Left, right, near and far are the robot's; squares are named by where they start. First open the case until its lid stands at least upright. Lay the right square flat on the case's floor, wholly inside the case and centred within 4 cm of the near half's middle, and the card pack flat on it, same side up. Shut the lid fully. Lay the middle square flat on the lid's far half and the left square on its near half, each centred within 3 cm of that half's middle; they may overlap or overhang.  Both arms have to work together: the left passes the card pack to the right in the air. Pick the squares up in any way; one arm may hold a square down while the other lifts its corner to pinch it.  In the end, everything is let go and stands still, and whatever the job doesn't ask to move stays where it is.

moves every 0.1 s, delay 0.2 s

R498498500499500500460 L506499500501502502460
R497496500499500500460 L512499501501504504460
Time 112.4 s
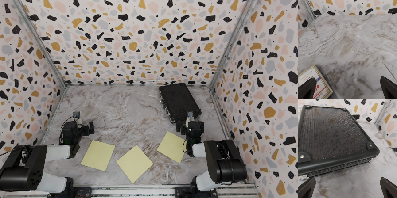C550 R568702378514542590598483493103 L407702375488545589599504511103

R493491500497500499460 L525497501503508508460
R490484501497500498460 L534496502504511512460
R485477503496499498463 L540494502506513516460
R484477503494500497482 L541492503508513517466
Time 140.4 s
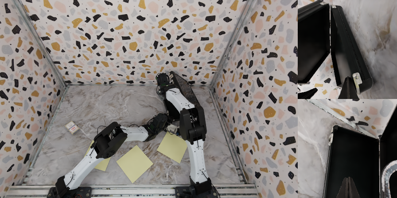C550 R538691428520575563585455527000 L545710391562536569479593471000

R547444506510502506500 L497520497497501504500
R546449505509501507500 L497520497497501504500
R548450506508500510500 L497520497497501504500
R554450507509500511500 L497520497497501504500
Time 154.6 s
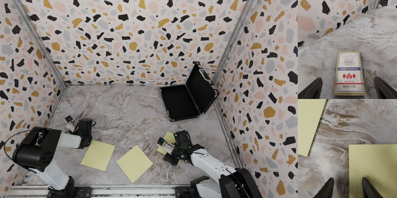C550 R530717332457588522551504586044 L389712368431546555564504577084

R498509503 L500511501503500500500
R500510500 L500506500
R502509498499500498472 L500500499502500500474
R504509496498501498472 L499500497501500500474
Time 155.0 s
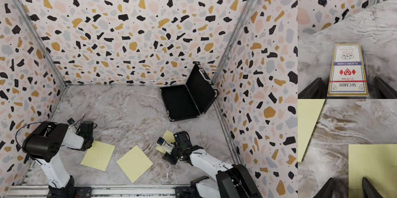C550 R529718334454585526550501586044 L389718369431546556564503577084

R504508492496501497479 L499500496500500500472
R505508490496501497493 L499499496500500500485
R506507491496501496492 L500499497500500500493
R507506492496501496495 L500499497500500500493
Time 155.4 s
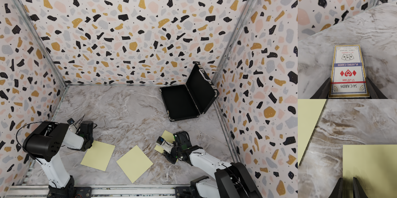C550 R528718336452584527550500587013 L389717369431545557564502577052

R508503493496502495492 L500499497500500500460
R507499493496502495493 L500499497500500500460
R508491495497503496493 L501494496500503500460
R508484498498504496493 L502489496500506500490
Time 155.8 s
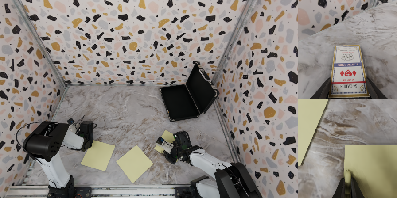C550 R528718335452583526549501587008 L389717369431545557564502577052

R509467504499507497493 L504478496500513500490
R509451511500509498493 L506467499501519500490
R511438514500512498493 L510459501502524500490
R513434511498514498493 L514458504501527500490
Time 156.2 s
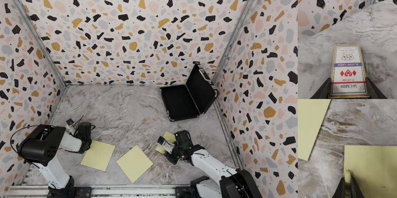C550 R529713334454585526551501586008 L390715367435546561569503572052

R514443505495513497493 L518468503499527501490
R514452501494513497493 L520478502497526501490
R514459498494512497493 L521487500495525501490
R512475496495510497493 L517494500496518501490
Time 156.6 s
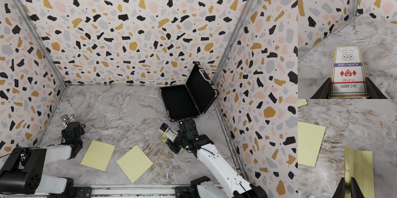C550 R530691341455582534559499581008 L392700367451543576583499555052

R515473501496510497493 L518492501497517500490
R517470506497511497493 L520490501498518500490
R519459513498512498493 L520484501500520500490
R514470509499509498493 L516484503502515500490
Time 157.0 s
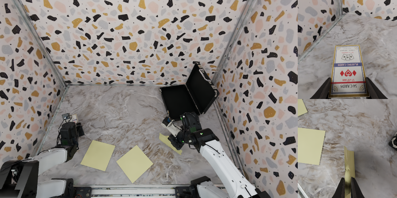C550 R533682342458584535565501576008 L396698367465547581592501539052

R519478511498509498493 L519485504502516500490
R524483514497509498493 L522485505501518500490
R530477523498511498493 L524481505502520499490
R520480517500506499493 L518479506504515499490
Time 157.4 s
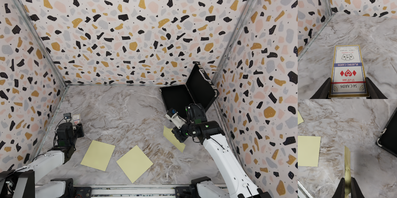C550 R538672347462584538572501569008 L400696366477548584597502526052

R519485516501504500493 L521477508505516499490
R522491517500504500493 L524477509505517499490
R529490526500506500493 L528475509506519499490
R519490520501503500493 L521475510506515499490
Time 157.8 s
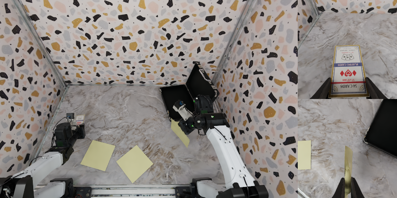C550 R546668354466585541579501562008 L406696365490551586599501511052

R518489520502503500493 L524476510506516499490
R520489521502503500493 L528477509506517499490
R527488529502505500493 L532478509506519499490
R521491522502504500493 L526479509506515499490
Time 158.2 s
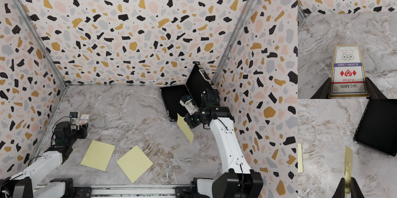C550 R554668361469585543583502556008 L411694366503551586600500497052

R519491522502503500493 L529480509506517499490
R520490525502503500493 L532481509506518499490
R526487534503504500493 L537482509505521499490
R519491524502503500493 L530482509505517499490
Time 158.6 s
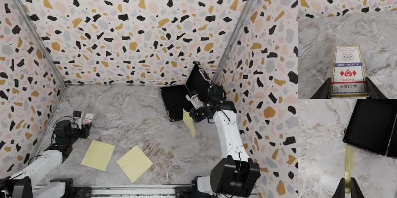C550 R562667369472585545586502551008 L417692367514550585599500484052

R516492525502503501493 L530481509506517499490
R515491529502504501493 L532481508506518498490
R521489538503506500493 L538481508506521498490
R515492528502505500493 L530481507506517498490
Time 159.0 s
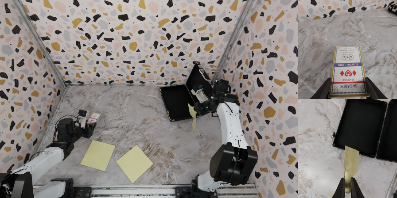C550 R569666378474585546588502547008 L424692368527551582595499470052

R512493529501507500493 L531480507506518498490
R512492534502508500493 L533481507506519498490
R515491543502510500493 L538481507505521498490
R511496530500509500493 L531483505505517498490
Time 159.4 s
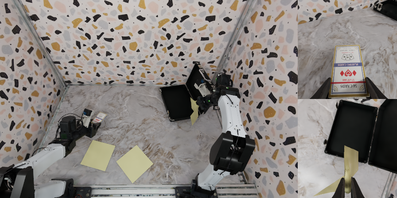C550 R574665388475584549590502543008 L432692369539550577590499456052

R508497531500509499493 L531483504505517498490
R505496535500510499493 L532483504505519498490
R505494544501511499493 L538483505505521497490
R501498532499509499493 L530484504505517497490
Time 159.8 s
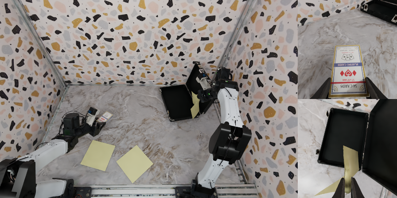C550 R577665399478583551593502537008 L439691370550550571582498443052

R498502529498509500493 L533484502504519497490
R498502531498510500493 L536484503504521497490
R499500534499510499493 L538483504504522497490
R498509527496508499493 L541484502504523497490
